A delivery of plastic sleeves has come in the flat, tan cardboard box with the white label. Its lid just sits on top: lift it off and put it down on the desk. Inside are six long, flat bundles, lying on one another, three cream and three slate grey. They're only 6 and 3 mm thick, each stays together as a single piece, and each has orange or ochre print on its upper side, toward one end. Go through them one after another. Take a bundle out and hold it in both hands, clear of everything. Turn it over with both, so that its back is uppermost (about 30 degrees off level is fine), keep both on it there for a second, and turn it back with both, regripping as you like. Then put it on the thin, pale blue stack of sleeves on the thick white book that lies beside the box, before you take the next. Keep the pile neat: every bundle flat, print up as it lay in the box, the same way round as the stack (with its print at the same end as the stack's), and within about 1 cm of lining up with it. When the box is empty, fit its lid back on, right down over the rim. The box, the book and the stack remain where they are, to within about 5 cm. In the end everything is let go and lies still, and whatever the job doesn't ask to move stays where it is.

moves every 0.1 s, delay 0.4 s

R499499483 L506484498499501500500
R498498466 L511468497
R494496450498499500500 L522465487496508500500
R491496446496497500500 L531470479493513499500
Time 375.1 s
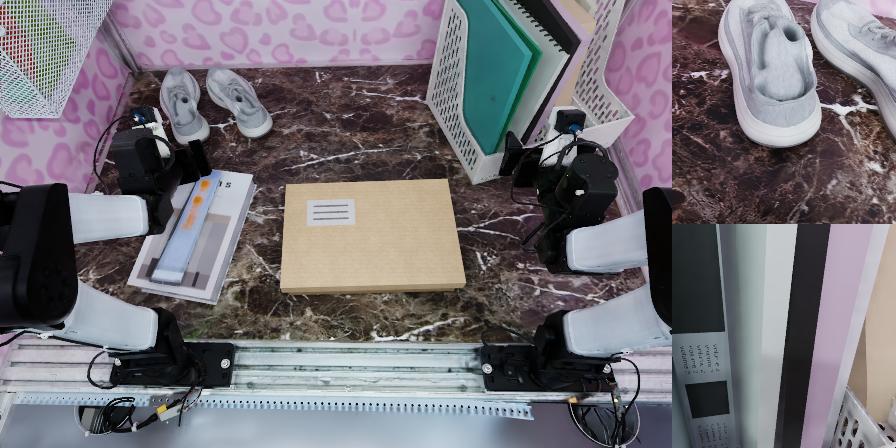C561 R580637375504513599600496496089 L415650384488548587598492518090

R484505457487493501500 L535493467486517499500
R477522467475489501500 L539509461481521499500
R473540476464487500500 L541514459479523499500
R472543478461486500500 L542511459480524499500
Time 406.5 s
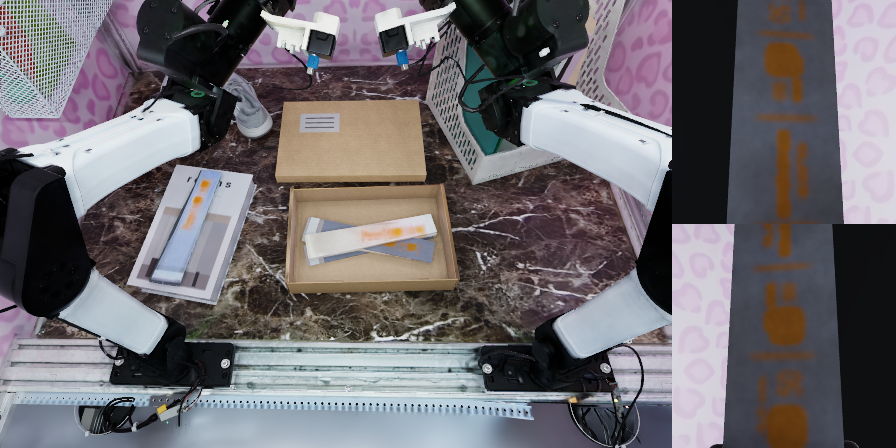C561 R519558386438447558498427431044 L488558387564447555500572569044

R497499502511500500490 L502496498511500503490
R497505505505500500490 L502503500505500503490
R497510507 L502507502
R497511509 L502508504
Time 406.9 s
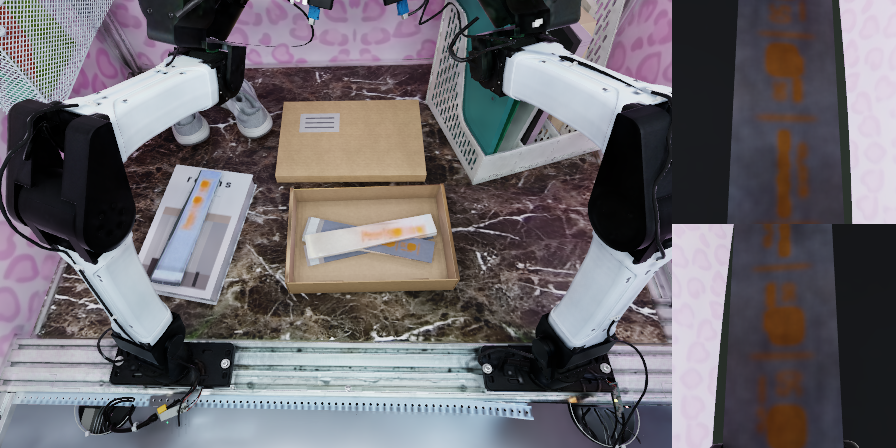C561 R518542388437429533498460408044 L488542389563429530500539592044

R497511510 L502508505
R497511511 L502508505
R497511511497501500490 L502508505
R498509509497501499490 L502506504
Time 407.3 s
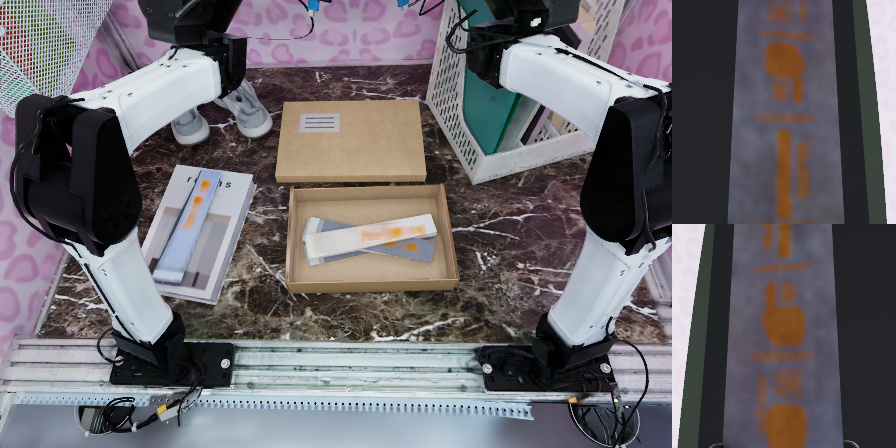C561 R518540387437428528498466406044 L488541388563427526500534594043

R498507507497501499490 L502505503
R498506506 L502504502
R498506506 L502503502
R499505505 L502503502
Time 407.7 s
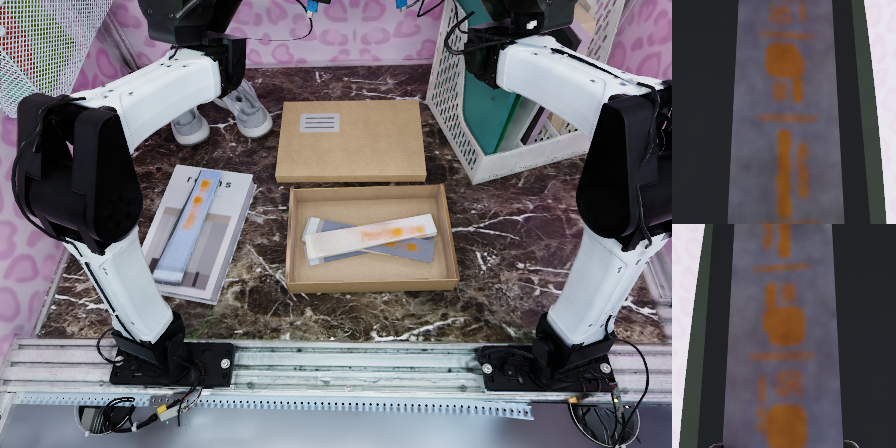C561 R518542388437427528498466406044 L487542388564428526500534594043

R499505504 L501503502
R499504504 L500503502
R499504503 L500502501
R499503502
R500502502
hold
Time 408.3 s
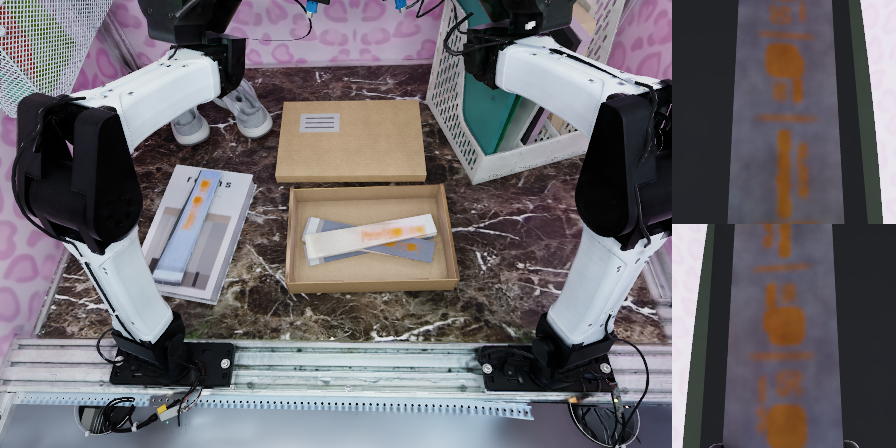C561 R518542388437427528498465406044 L487542389564428527500534594043

hold
hold
hold
hold
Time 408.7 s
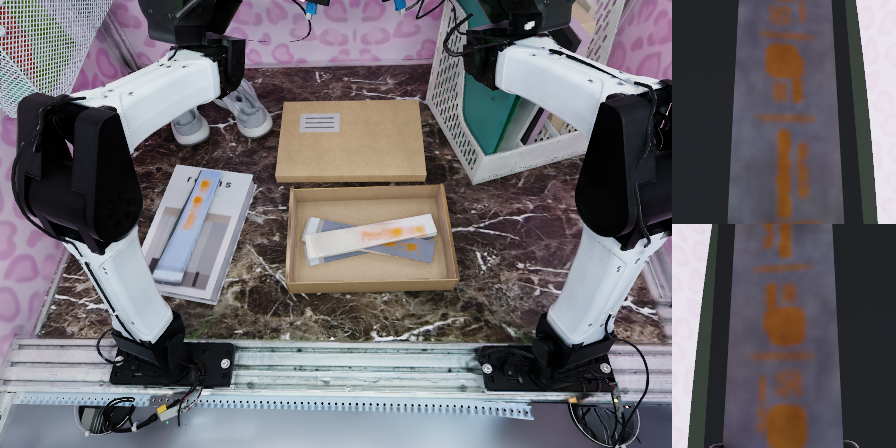C561 R518543389437428529498464407044 L487543390564429528499536593043

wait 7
R500504498498501500490 L501502497498500500490
R500508497495501500490 L500506496495500500490
R500515492488501500490 L500514492488500500490
R500516486483500500490 L500516485483500499490
R500523479475500501490 L500522478476500499490
R500530477469500501490 L500528477469499498490
R500539480463501501490 L500537479464499499490
R500544484459501501490 L500542484460499498490
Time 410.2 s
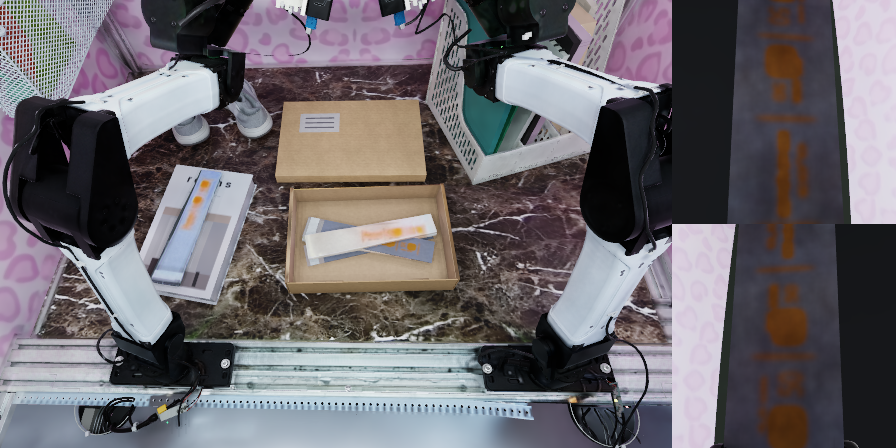C561 R518551389437433539497452412044 L487551389565434537499548588043

R500550488456501501490 L500548488457499498490
R500555490454501501490 L501555491455499499490
R500559490453501501490 L501558491453499499490
R500563489452501501490 L501561490453499499490
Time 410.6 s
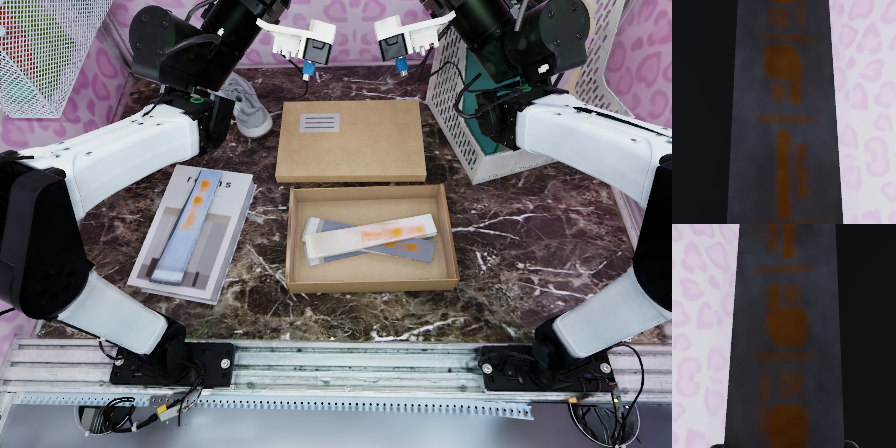C561 R518560378437448557498427431044 L487560379566449556498573569043

R500566487451501501490 L501563488452498499490
R499568485450501501490 L500566486452498500490
R499568483450501501490 L500566484451498500490
R499569481450502501490 L500567483451498500490
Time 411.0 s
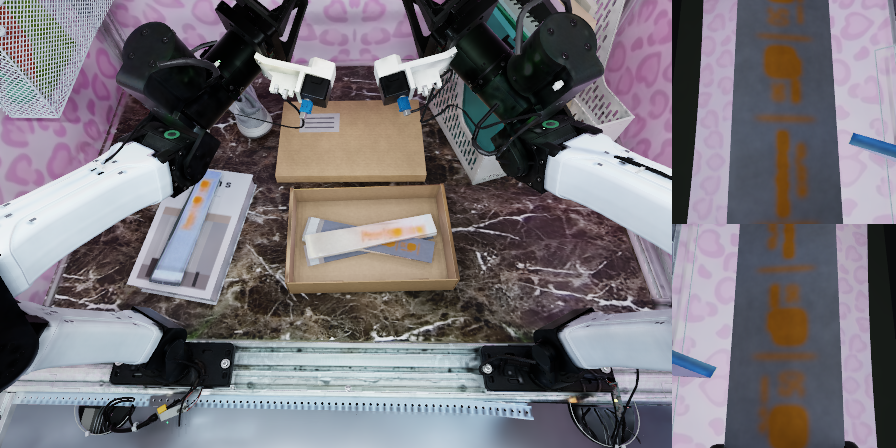C561 R518574372438475574498406466044 L487574373566476571497594534043

R500566479451502501490 L501565481452499500490
R500561477452502501490 L501560479453499500490
R500556475453502501490 L501555477455499500490
R500555473454502501490 L501554476455499500490
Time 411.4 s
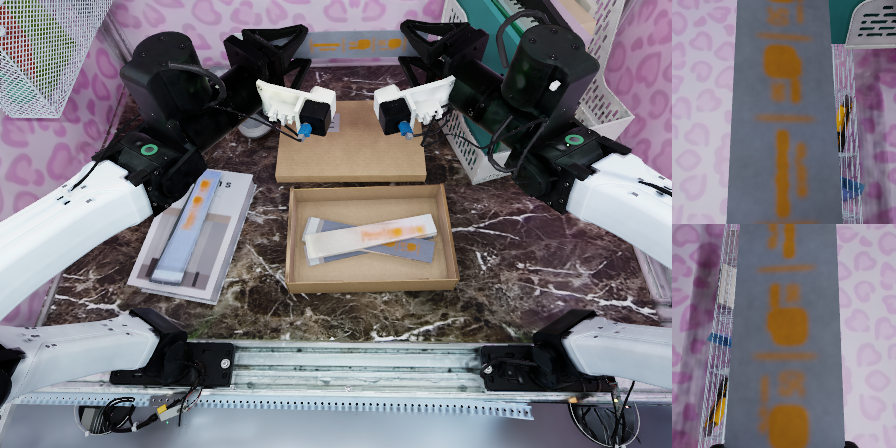C561 R517589367438504578499400505044 L486588368566506575496600495043

R500556473453502501490 L501556476455500500490
R500556472453502501490 L501556475455500500490
R500553472454502501490 L501553474455500500490
R500550471454502501490 L501550473456500500490
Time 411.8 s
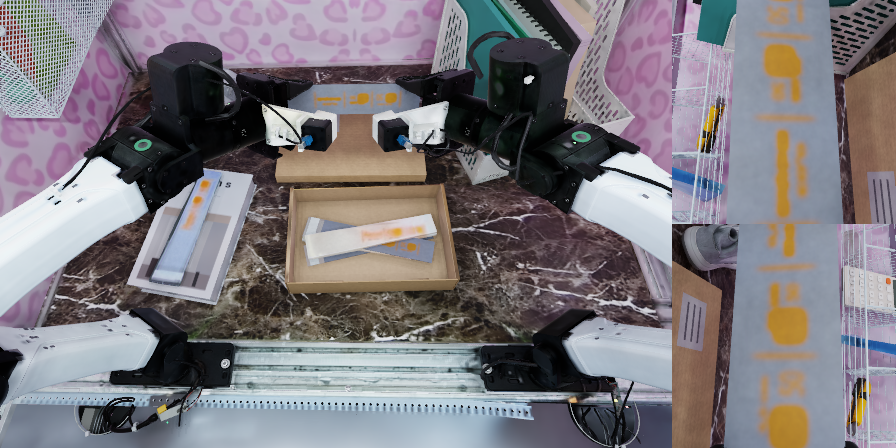C561 R517608359438542567500415553044 L486607361565543563495585447043

R499548470455502502490 L501548473456500499490
R499546470455502502490 L501547473457500499490
R499538473461502502490 L501539476462500498490
R498529477466502502490 L501531479467500498490
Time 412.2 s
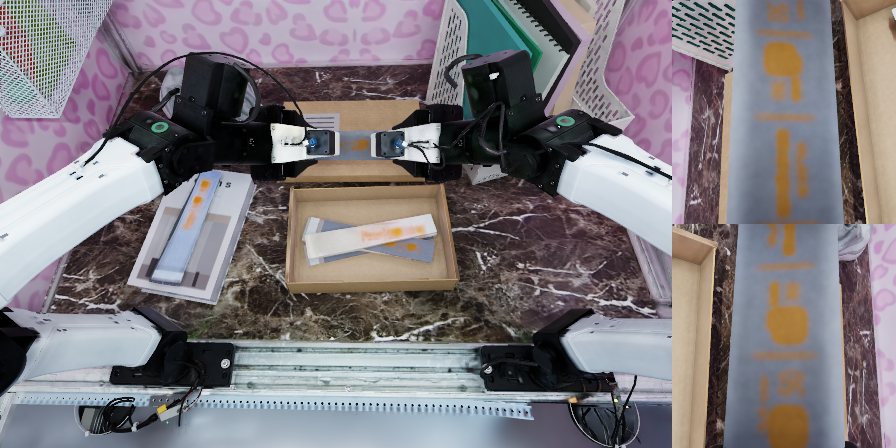C561 R517625352439567542501447585044 L486625354563568538495552415043

R498516484476502502490 L501518485477500498490
R498508489483503502490 L501510491484500498490
R498499495490503502490 L501501496491500498490
R498495499494503502490 L501496500496500498490
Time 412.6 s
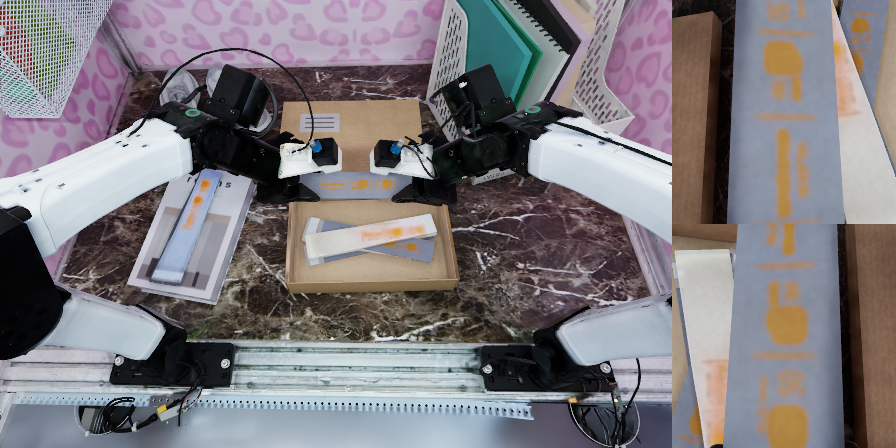C561 R517640345438578511501486599044 L486640347562578507495513401043

R497493502497503502490 L501494502
R497492503498502502490 L501494503
R497492503499503502490 L501494504
R497492504499503502490 L501494504
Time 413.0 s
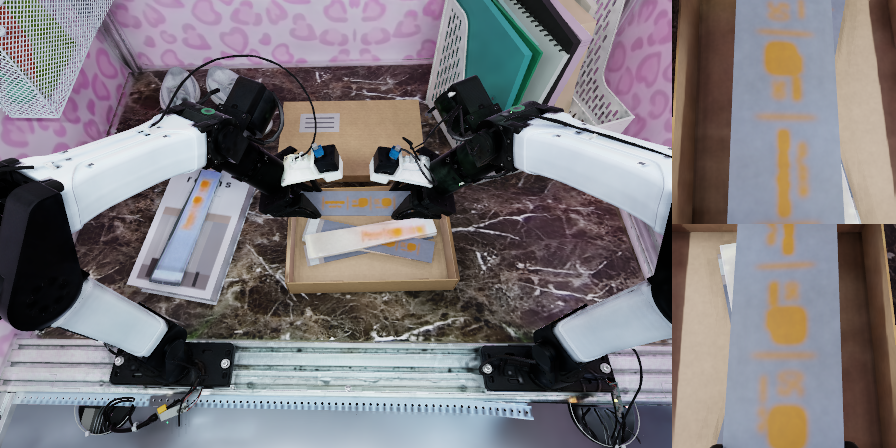C561 R517643342438578501501500600044 L486644344562579497495500400043

R497493504499502502490 L501495504
R497494504499502502490 L501496504
R497496503 L502497503
R497497502 L502498503
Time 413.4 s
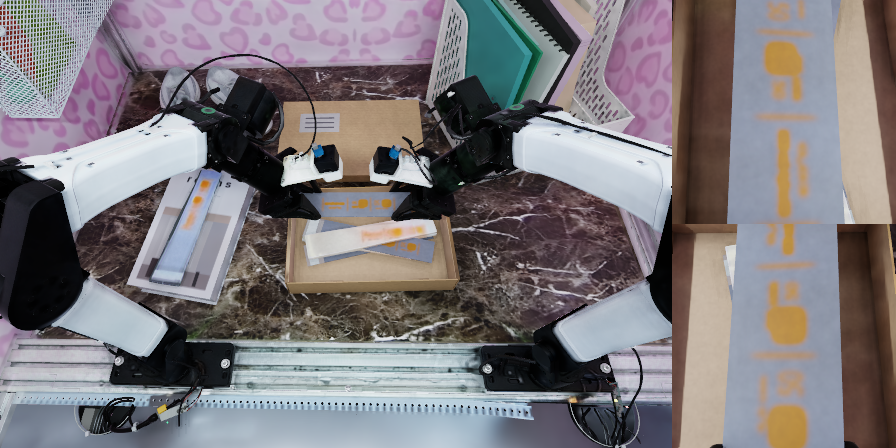C561 R517643342438578500501501600044 L486644343562579496495499400044

R497497502 L502498503
R498497502 L502498502
R498497501 L502498502
R498498501 L501498501
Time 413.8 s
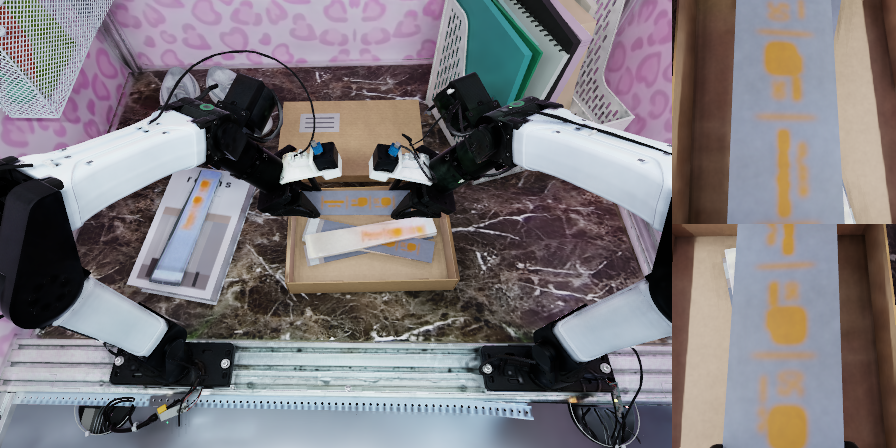C561 R517642342438578500501501600044 L486643344562578496495499400044

R498498501 L501498501
R498498501 L501499501
R498498501 L501499501
R498498500 L501499501
R498498500
R499498500
R499498500
R499498501
L501499502
L501499502
R499499500500501500540
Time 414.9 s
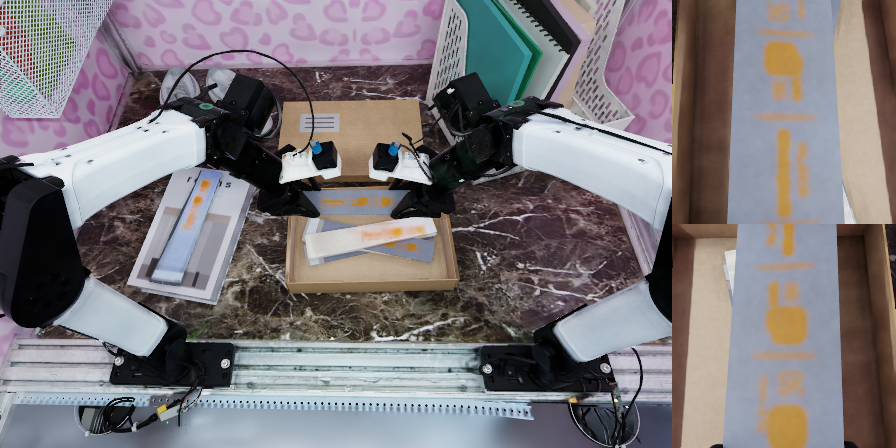C561 R517642342438578500502502600044 L486643344562578495494498400044

R499499500500501500540 L501499502
R500500501502500499534
R502503502504499498508 L498502499498498502490
R503503502504498497500 L497502498497498502490
R503503501504498497500 L497502498497498502490
R504504501503499497500 L497502498497498502490
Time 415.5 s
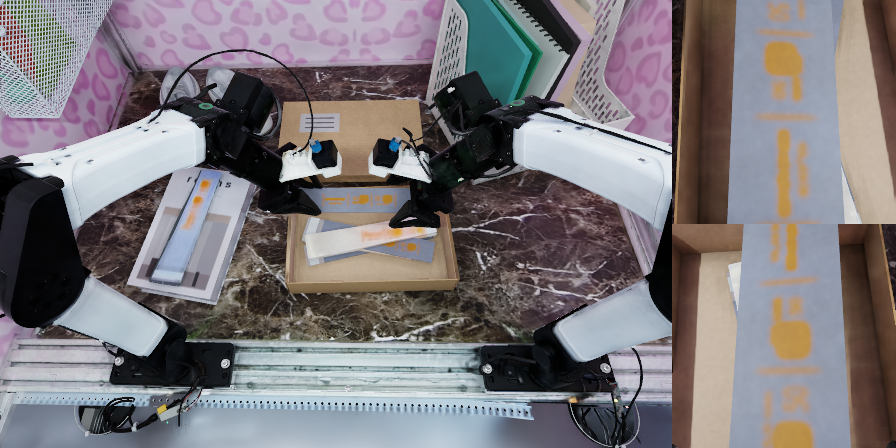C561 R516641342435576499504505600084 L486642344564577496493501400044

R504503501503499497500 L497503498497498502490
R518499501504505499500 L483503498498496502490
R531495502505511500500 L468504498499493502490
R539493501506514501500 L460504497499492501490
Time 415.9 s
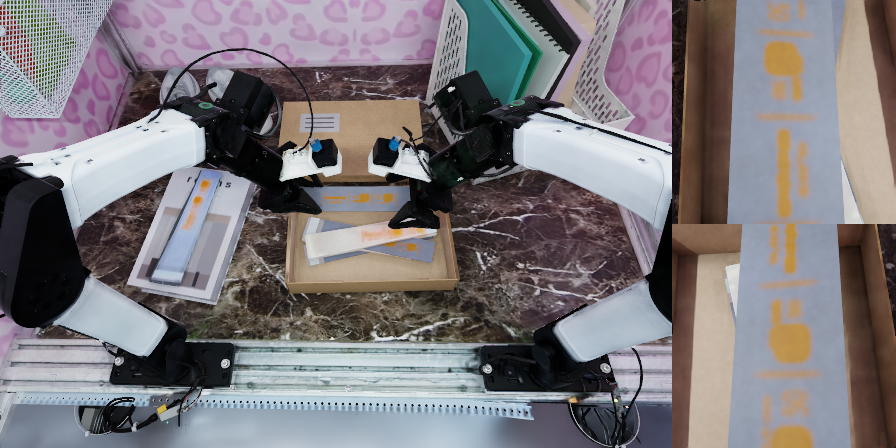C561 R516641342435576500504504600089 L486642345564577497493501400044

R541490502507516501500 L461505494500489501490
R541492502506516502500 L469505491500488501490
R539495501504516501500 L475506491500488501490
R540495501504516502500 L475506494500485501490
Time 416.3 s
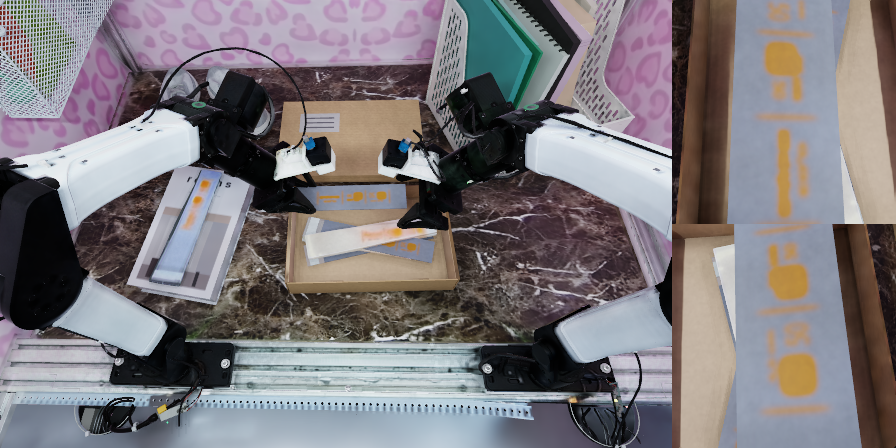C561 R522641343437577506510500600089 L482642345563577499499499400044

R539494500504516502500 L473508498500482501490
R538496498503515502500 L473509499500482501490
R523498496501509502500 L470509499501479502490
R509503493499503502500 L467509500501477502490
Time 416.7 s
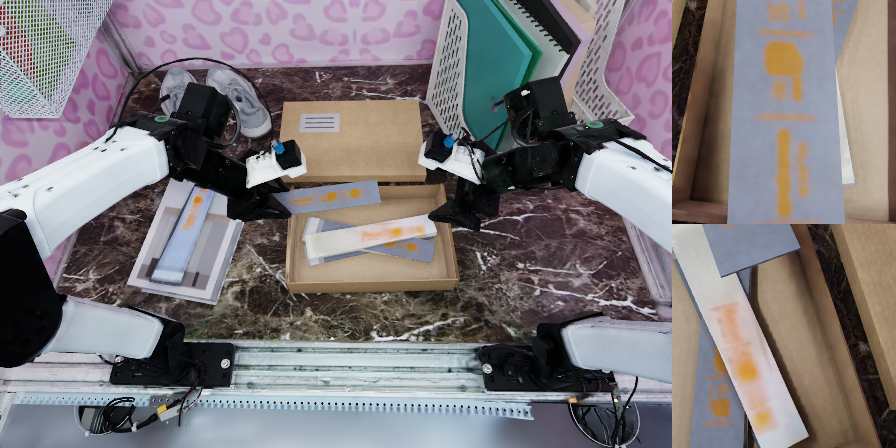C561 R535637344438575525527491596089 L472642343563577506511498401044

R500506492497499502500 L463509499501474502490
R497506492496499502500 L461509500501473502490
R497504493497499502500 L461510500500473502490
R497504493497499502500 L461511499500473502490
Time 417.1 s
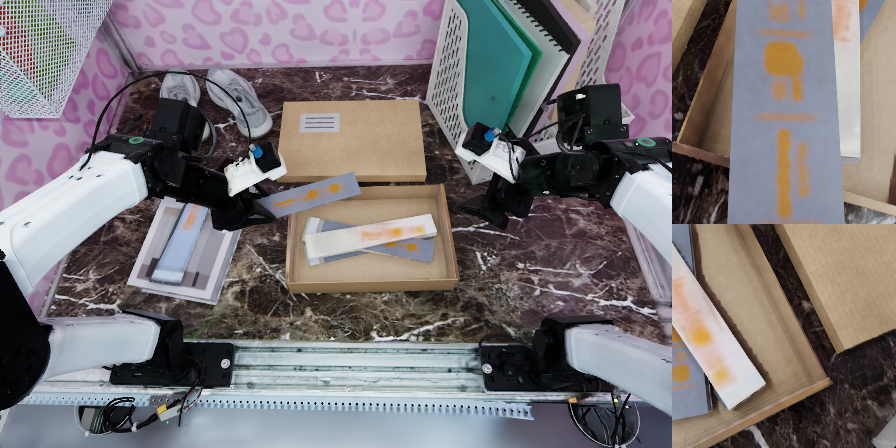C561 R547634345443572540543484589089 L465644342561577516529497404043

R498504494497499502500 L461511499500473502490
R498502495 L461511498500473502490
R498500498 L461511498500473503490
R499500499 L461512498499473503490
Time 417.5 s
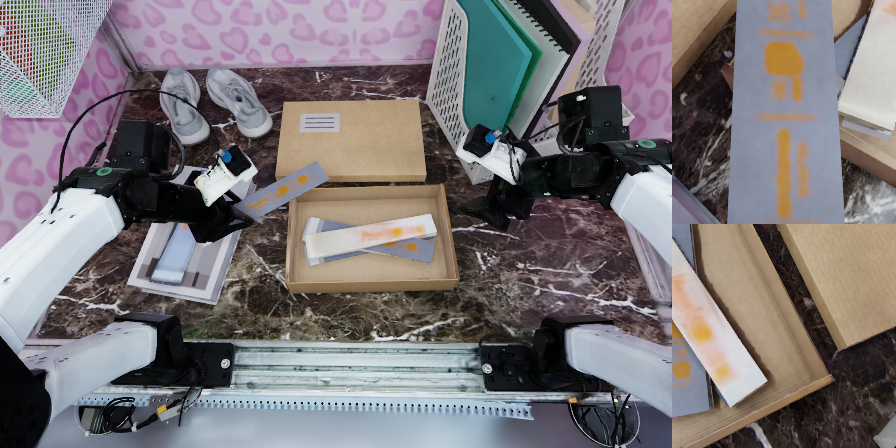C561 R547634345443572539543485589089 L454645342555577532553498416043

L460512497499473502490
L459513497499473502490
L459513496499473502490
L460512495499473502490
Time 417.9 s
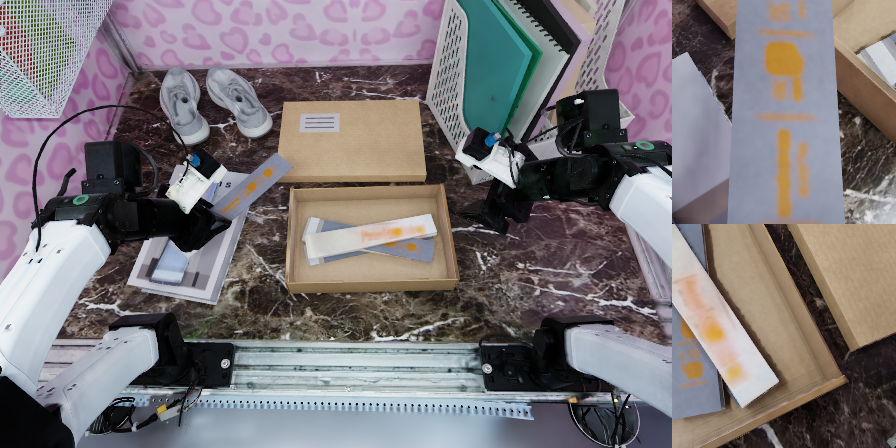C561 R546635343442572537542488590089 L443646342544577546574498433043

L465518496500476503490
L470522497502480503490
L477523499502485504490
L483520502504490504490
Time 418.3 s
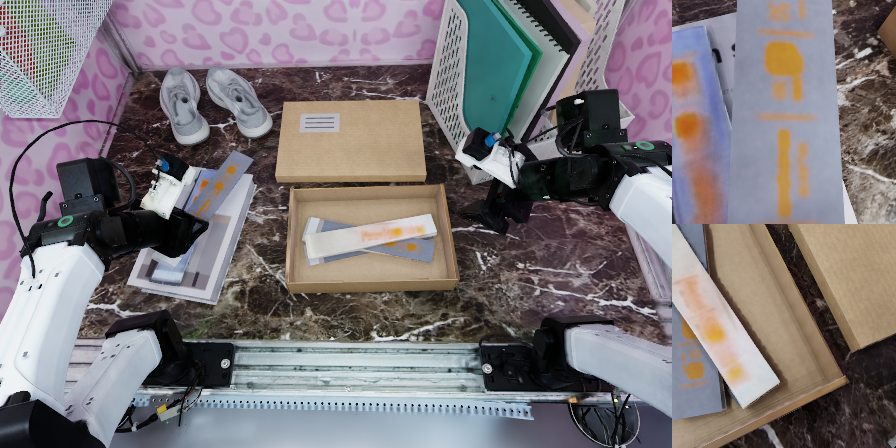C561 R546635343441572537542488590089 L430649341528578556591497459043

L487515505506494505490
L490514505506496505490
L490512505505497505490
L491510505505497505490
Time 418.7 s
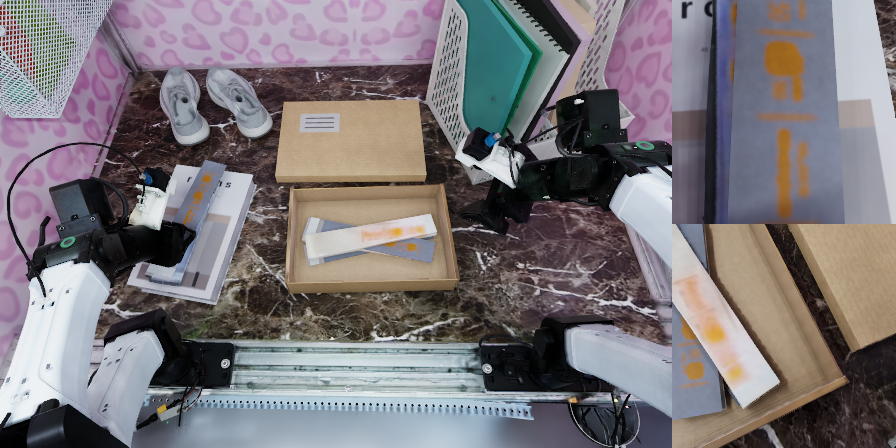C561 R546635343441572537542488590089 L424655339518578559596497474043

L491508505505497505490
L492509504501497503490
L492510504498498501490
L493510503496498501490
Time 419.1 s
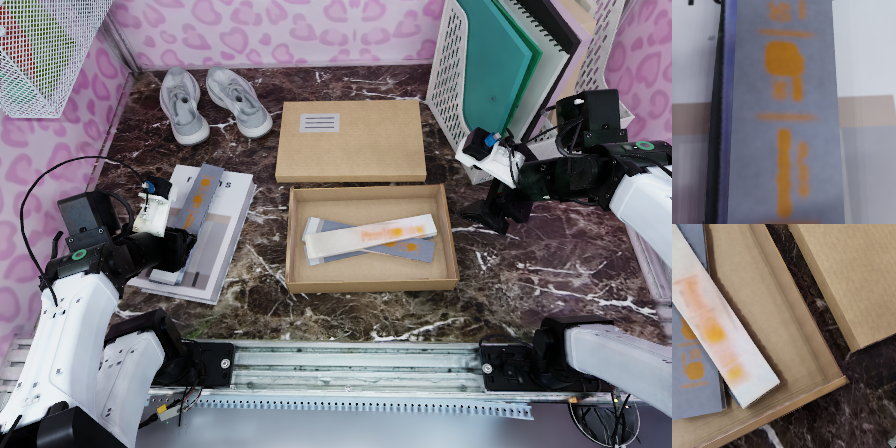C561 R546635343441572537542488590089 L423658340517577562597499475043

L493506503498498502490
L494501503501498503490
L494501502501498503490
L494501502501498503490
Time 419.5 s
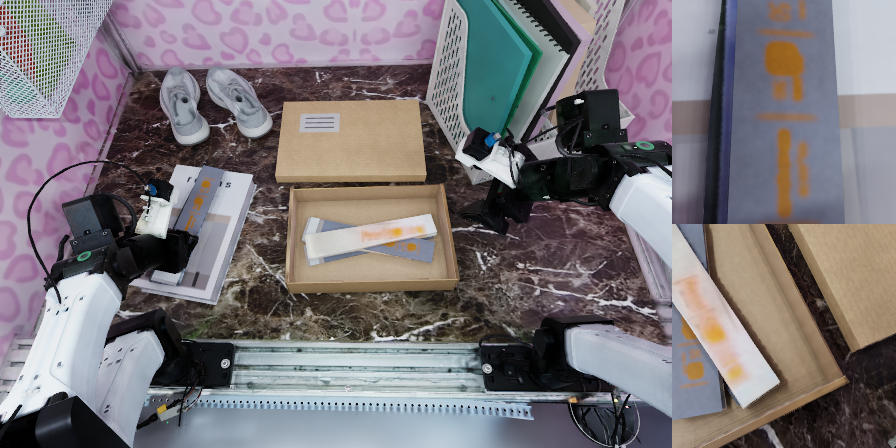C561 R546635343441572537542488590089 L423662340517578560597498476043

L493501502501498503490
L494501502501498503490
L495501502501499503490
L496501502
L498501501
hold
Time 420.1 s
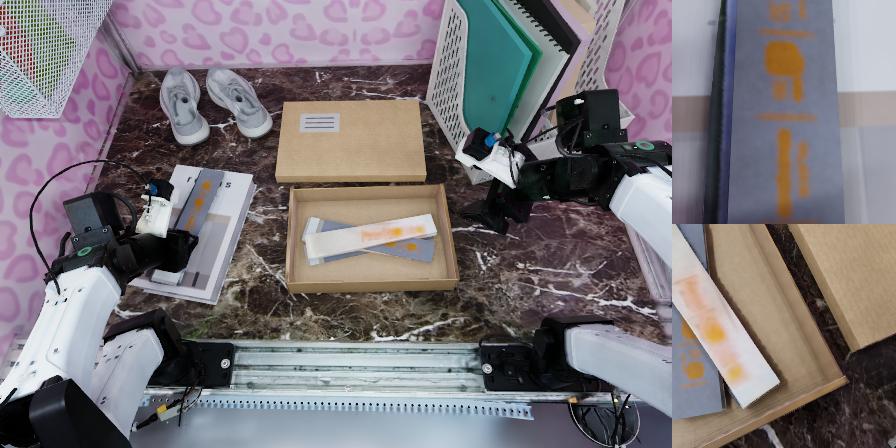C561 R546635343441572537542488590089 L422662340516578560597498476043

L500502499
L501503498
L501503498
L501502498
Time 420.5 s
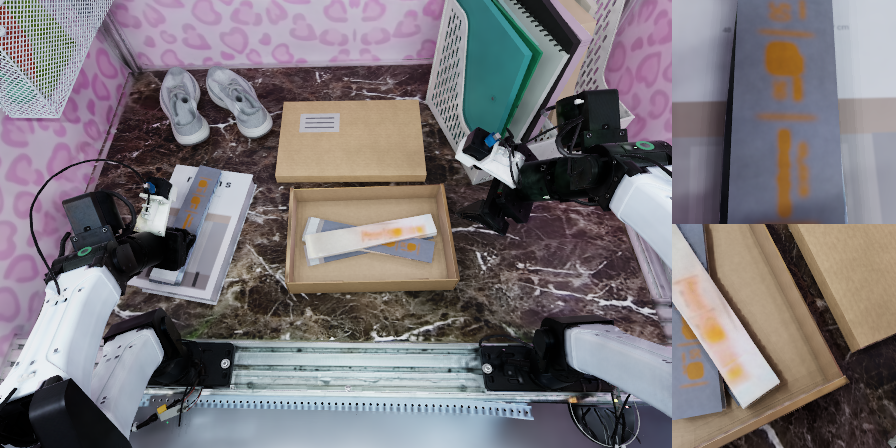C561 R546635343441572537542488590089 L421661341514578561597500477043

hold
hold
L500500500500500500525
L500500500500500500525
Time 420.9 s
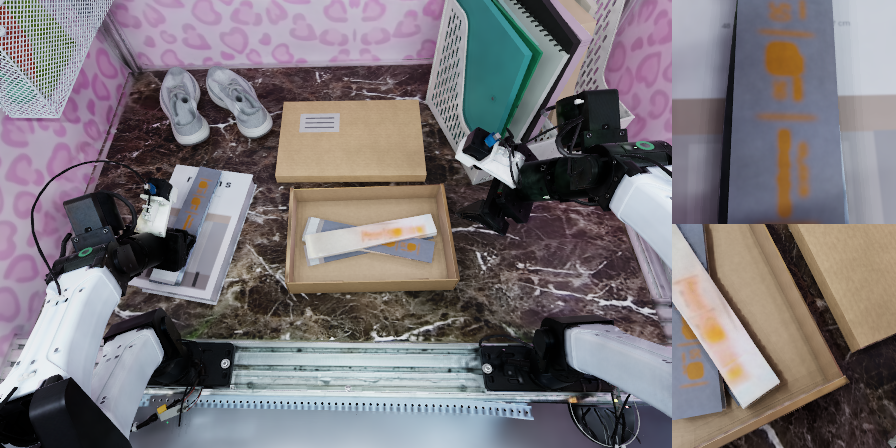C561 R546635343441572537542488590089 L421662341514578561597500478043

L500500500500500500519
hold
hold
hold
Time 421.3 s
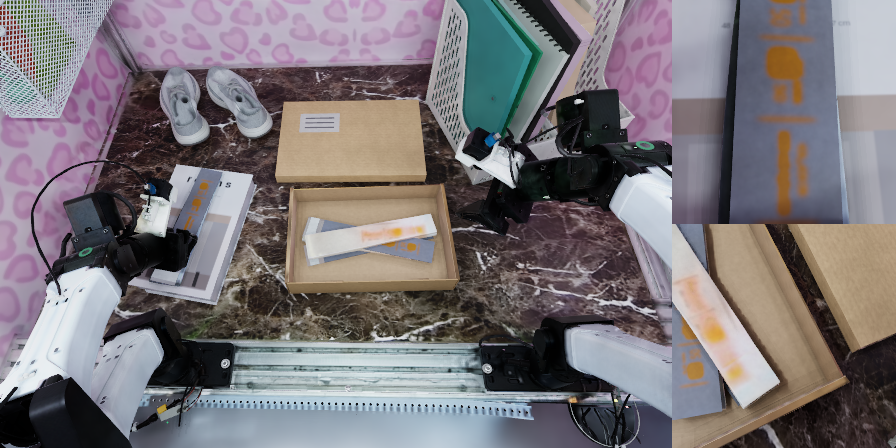C561 R546635343441572537542488590089 L421662341514578561597500478057

L500493500507500502500
L500485500514500505500
L500479501520500508500
L500474503523501509500
L511477502515505506500
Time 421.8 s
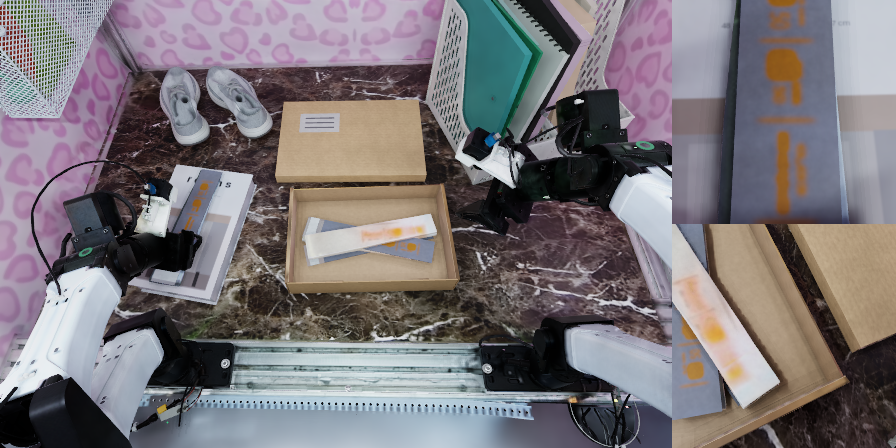C561 R546635343441572537542488590089 L421662341514578561597500478067

L522480501507509504500
L535481501498515502500
L540478501493516500500
L541474502490516500500
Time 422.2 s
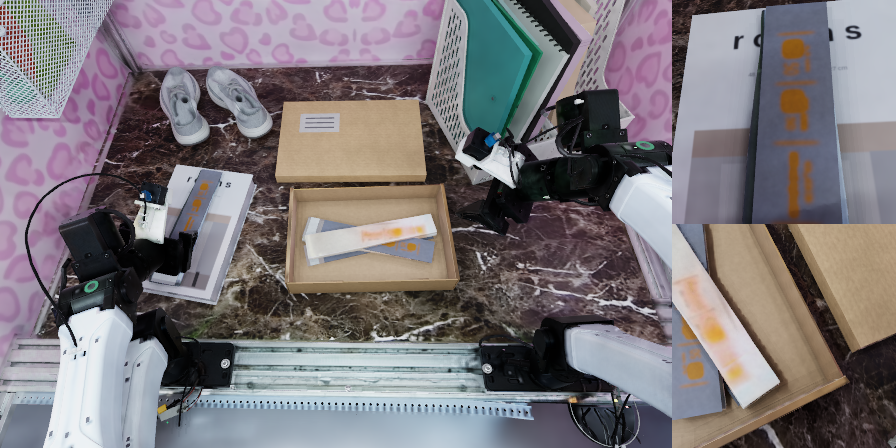C561 R546635343441572537542488590089 L421655341508563577597514479067

L541477502488515499500
L541479501487515500500
L540479501487515500500
L542479501488516500500
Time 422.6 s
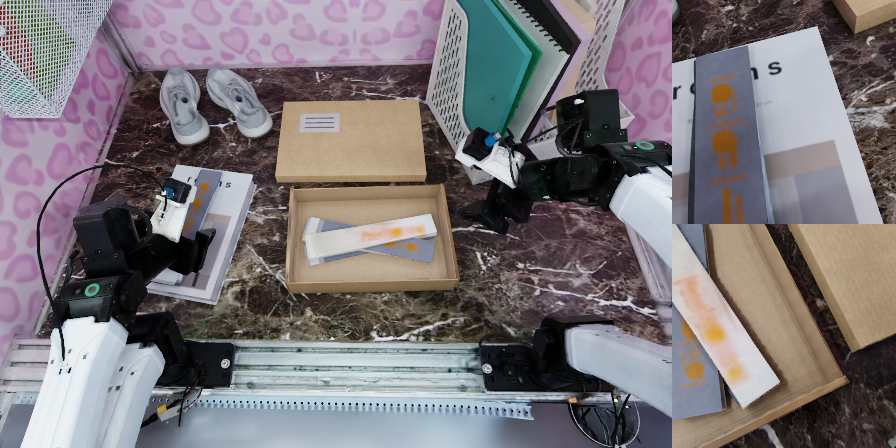C561 R546635343441572537542488590089 L435649341524565572589515457067

L544480501488516499500
L547483500490518499500
L550485500492519499500
L553487499495521499500
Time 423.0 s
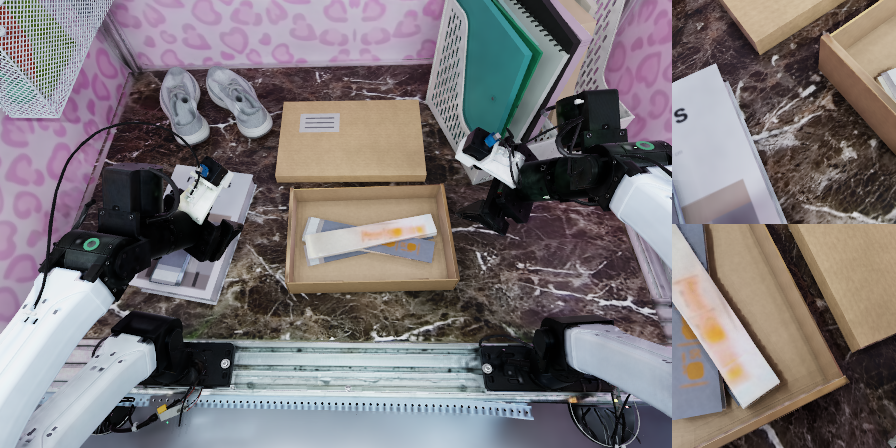C561 R546635343441572537542488590089 L450643341537574556577509437067

L555489499496523499500
L556488500499524498500
L558488502500525498500
L559488502501525497500
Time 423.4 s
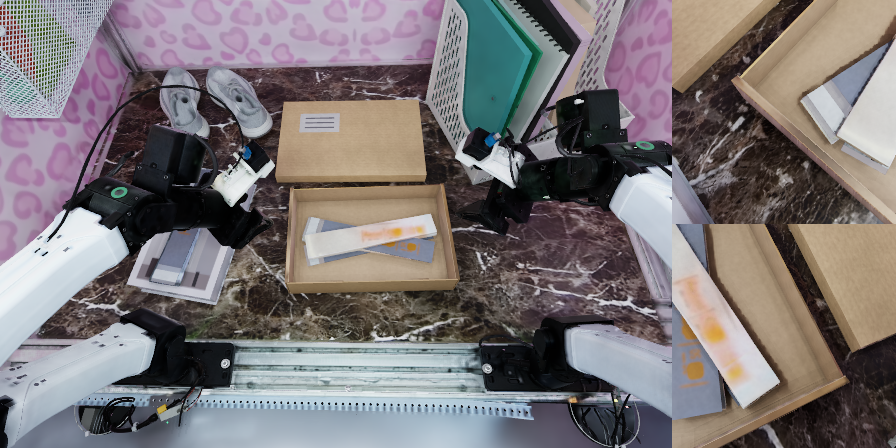C561 R546635343441572537542488590089 L463641341544580540564503423067

L561487503502526496500
L554487502502523496500
L547488501502521496500
L531489499501514496500
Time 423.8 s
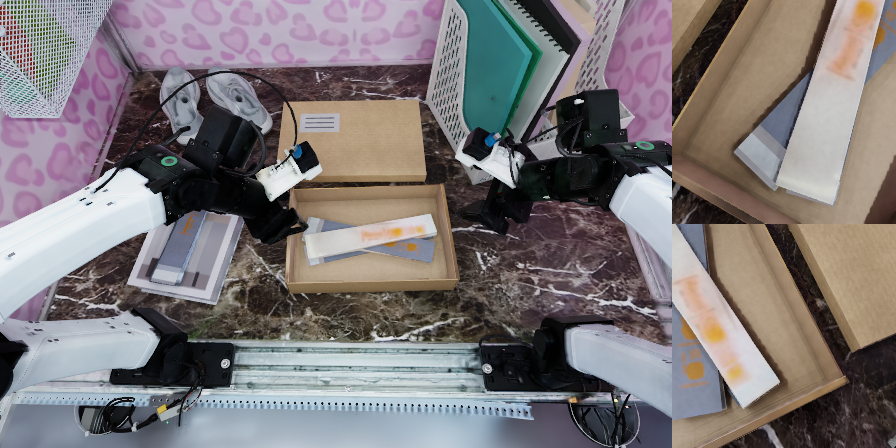C561 R546635343441572537542488590089 L482641340551583522541499409067

L519490498501509497500
L510491497501505497500
L508492498500504497500
L508492498500503497500
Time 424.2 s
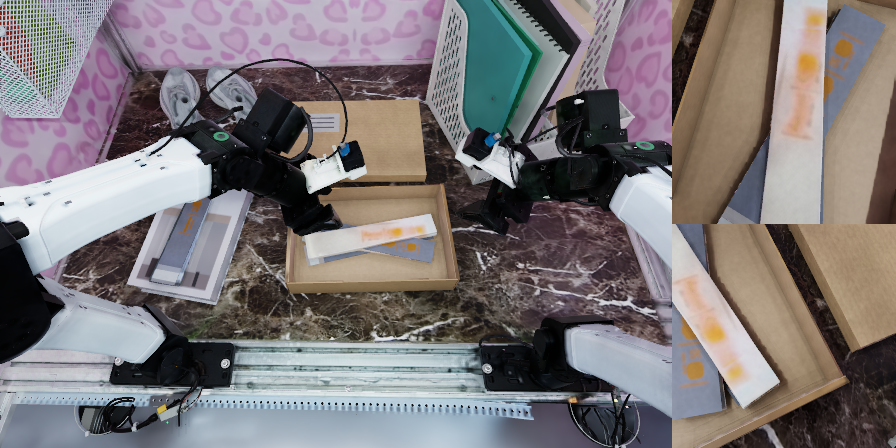C561 R546635343442572537542488590089 L495640340555583512522500402067

L508492498500503498500
L506494499
L504497498
L501501498
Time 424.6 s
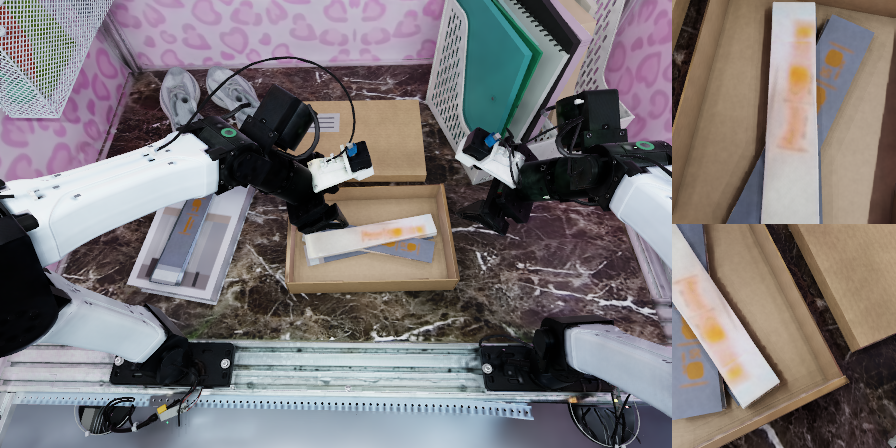C561 R546635343442572537542488590089 L496640340556582511519500402067

L499502498
L499501499
hold
hold
